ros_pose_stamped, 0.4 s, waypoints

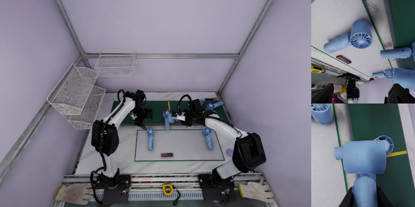R 354 -113 140, 40 46 -80, 92 -15 37, 31. L 308 99 166, -15 -45 -88, 88 -46 9, 82. Camera -118 64 894, 63 -1 -78, -1 -100 1
right_pose: {position: {x: 0.3537, y: -0.1127, z: 0.1404}, orientation: {x: -0.690, y: -0.650, z: -0.317, w: 0.032}}
right_gripper: {position: 0.0310}
left_pose: {position: {x: 0.3082, y: 0.0995, z: 0.1656}, orientation: {x: 0.834, y: 0.493, z: -0.185, w: 0.162}}
left_gripper: {position: 0.0819}

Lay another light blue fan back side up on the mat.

right_pose: {position: {x: 0.3314, y: -0.0833, z: 0.1698}, orientation: {x: -0.637, y: -0.662, z: -0.359, w: -0.161}}
right_gripper: {position: 0.0180}
left_pose: {position: {x: 0.3089, y: 0.0910, z: 0.1771}, orientation: {x: 0.711, y: 0.577, z: -0.358, w: 0.183}}
left_gripper: {position: 0.0826}
